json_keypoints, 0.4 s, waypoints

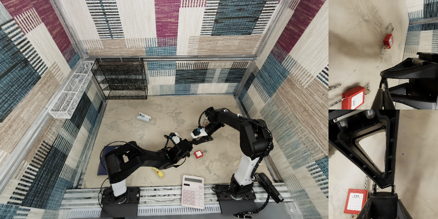R 267 -129 93, -29 64 -71, 92 39 -2, 31. L 251 -92 104, 64 -62 -46, 21 -43 88, 4. Camera -118 64 884, 63 0 -77, -3 -100 -2
{"right": {"points": [301.3, -206.1, 178.3, 243.3, -139.2, 93.3, 290.6, -119.1, 92.3]}, "left": {"points": [174.0, -17.9, 158.5, 253.0, -97.5, 114.2, 248.0, -87.2, 93.2]}}

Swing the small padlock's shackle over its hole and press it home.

{"right": {"points": [294.3, -196.1, 187.3, 238.3, -119.3, 111.6, 273.2, -103.8, 111.1]}, "left": {"points": [172.9, -26.2, 148.7, 246.5, -110.9, 105.0, 243.7, -101.8, 87.3]}}
